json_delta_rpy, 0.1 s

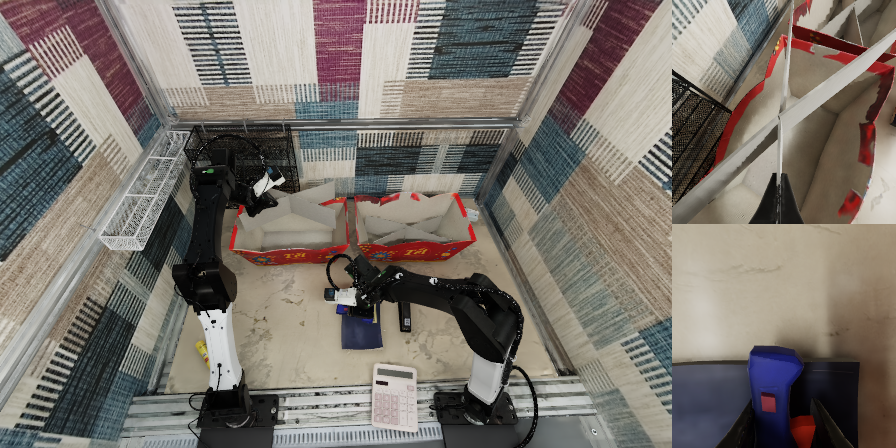R 267 3 40, 11 36 -93, 99 -7 9, 39. L 504 237 269, 39 -58 -72, -88 -46 -11, 2. Camera -106 46 903, 64 0 -77, -1 -100 -1

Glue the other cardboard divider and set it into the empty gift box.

{"right": {"position": {"x": 0.0, "y": -0.3, "z": 0.4}, "grip": 0.00}, "left": {"position": {"x": -0.1, "y": 0.0, "z": 0.5}, "rotation": {"roll": 0.0, "pitch": 0.0, "yaw": -0.2}, "grip": 0.00}}
